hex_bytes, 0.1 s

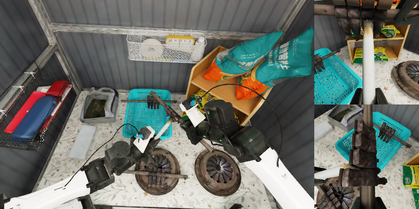R 115 527 322, -49 65 58, 76 0 65, 16. L 6 591 293, 71 21 67, 69 0 -73, 14. Camera 871, 2 78 62, 100 -2 0

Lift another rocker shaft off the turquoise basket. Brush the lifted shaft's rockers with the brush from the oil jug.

800800800800800800FFF7D48007FC80F7E1805FFF
